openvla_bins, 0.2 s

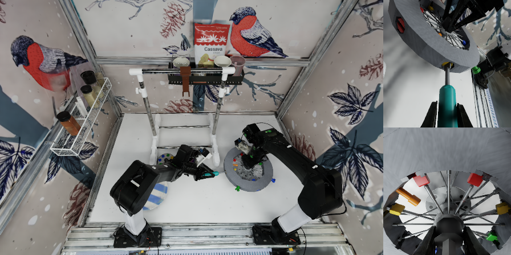R 284 185 837, -1 61 79, 82 -45 36, 32. L 99 231 829, 93 30 22, 15 23 -96, 21. Camera 894, 1 -63 -77

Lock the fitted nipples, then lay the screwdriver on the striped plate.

128 128 128 128 128 128 0 128 128 127 156 122 131 0
